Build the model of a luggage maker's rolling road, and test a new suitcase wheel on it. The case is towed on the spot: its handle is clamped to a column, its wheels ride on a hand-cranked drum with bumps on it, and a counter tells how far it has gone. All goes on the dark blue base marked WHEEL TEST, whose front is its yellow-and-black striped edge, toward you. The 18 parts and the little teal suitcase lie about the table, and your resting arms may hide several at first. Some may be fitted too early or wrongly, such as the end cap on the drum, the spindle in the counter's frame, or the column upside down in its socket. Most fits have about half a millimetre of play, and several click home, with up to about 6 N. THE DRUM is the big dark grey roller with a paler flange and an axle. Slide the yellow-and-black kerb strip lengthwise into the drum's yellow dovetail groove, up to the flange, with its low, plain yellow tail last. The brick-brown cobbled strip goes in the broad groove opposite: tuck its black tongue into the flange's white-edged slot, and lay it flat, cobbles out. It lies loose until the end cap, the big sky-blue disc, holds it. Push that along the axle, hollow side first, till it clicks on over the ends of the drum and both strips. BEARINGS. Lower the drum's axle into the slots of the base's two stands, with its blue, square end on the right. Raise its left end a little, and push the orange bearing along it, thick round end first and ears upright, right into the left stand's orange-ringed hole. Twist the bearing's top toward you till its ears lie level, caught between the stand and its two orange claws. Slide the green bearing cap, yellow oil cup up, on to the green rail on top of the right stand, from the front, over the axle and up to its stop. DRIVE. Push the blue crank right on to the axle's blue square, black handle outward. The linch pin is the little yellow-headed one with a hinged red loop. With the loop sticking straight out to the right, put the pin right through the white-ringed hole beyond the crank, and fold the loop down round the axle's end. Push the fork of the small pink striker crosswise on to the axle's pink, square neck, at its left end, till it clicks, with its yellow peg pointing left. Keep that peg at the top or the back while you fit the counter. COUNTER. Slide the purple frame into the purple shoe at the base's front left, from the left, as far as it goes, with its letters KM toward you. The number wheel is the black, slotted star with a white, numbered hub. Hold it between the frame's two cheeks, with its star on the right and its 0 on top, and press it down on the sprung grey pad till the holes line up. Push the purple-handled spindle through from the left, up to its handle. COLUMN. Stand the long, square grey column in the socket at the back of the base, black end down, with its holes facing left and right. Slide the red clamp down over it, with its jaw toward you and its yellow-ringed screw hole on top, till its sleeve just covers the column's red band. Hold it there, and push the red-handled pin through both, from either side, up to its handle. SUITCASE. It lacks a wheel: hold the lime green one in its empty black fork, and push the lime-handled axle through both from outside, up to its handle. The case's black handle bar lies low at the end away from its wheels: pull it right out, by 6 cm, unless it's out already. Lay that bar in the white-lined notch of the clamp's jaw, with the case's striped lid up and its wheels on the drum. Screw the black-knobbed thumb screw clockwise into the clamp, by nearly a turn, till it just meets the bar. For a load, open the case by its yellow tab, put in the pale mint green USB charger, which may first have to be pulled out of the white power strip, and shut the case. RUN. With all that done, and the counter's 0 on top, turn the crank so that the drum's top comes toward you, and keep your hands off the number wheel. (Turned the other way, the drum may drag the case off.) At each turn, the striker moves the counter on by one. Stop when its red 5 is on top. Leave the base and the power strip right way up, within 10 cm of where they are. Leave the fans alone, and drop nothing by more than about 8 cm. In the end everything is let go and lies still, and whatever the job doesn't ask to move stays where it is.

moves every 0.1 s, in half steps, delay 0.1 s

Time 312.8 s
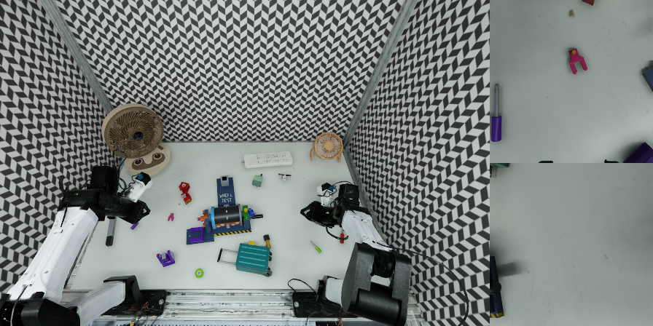C551 R557699347452574547582556496028 L415676337517591539591500459026

R562518484534476446500
R562520482532476444500
R562522480532478442500
R560522481528478445500
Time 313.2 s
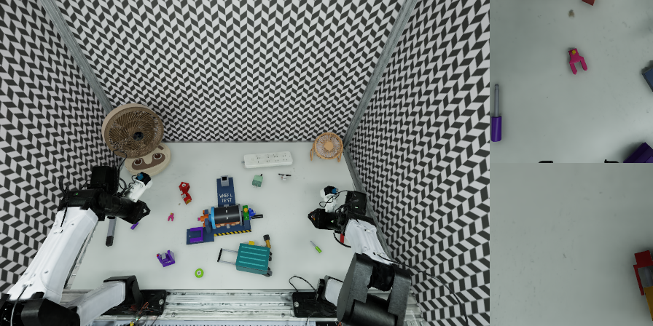C551 R565701344462576553592537513028 L415676337517591539591500459026

R554522483525480450500
R549520488519484454500
R539522490515488463500
R531520491511492470500
